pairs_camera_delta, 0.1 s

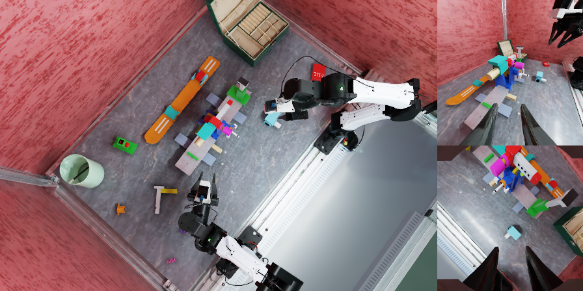R 207 -118 1127, -46 14 88, -17 -98 8, 40. L -36 105 1137, 18 -92 33, 98 18 -4, 34. Camera 1323, 0 -20 -98

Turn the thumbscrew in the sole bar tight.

R: position x=-3 y=-9 z=+9 rotation rx=+15.6 ry=-1.2 rz=-1.2 grip=+1 | L: position x=+0 y=+0 z=+0 rotation rx=+0.1 ry=-0.1 rz=+0.0 grip=+1
